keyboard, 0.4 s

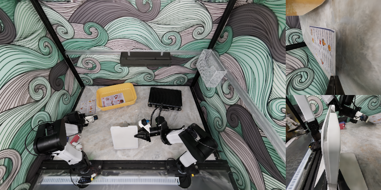R -44 752 293, -98 17 -12, -6 31 95, 14. L -472 845 481, -18 62 77, 13 79 -60, 0. Camera 888, 0 76 64, 100 0 0

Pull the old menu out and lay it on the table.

R> x14 L> f1 x1
